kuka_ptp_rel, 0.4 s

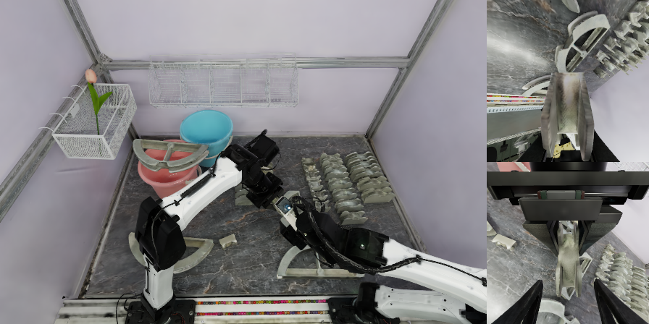R joints 63 58 49 -32 31 -3, 211 -82 211, 75 33 -57, 60 -71 37, 67. L joints -45 109 106 -67 25 -84, 260 -48 200, -9 -53 -84, 60 -70 38, 32. Camera -122 62 864, 64 -1 -77, -1 -100 0

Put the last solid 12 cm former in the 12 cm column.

R: PTP_REL {A1 -1.48, A2 0.94, A3 -0.99, A4 1.61, A5 -0.35, A6 -0.34}
R: GRIP(68.1)
L: GRIP(0.0)
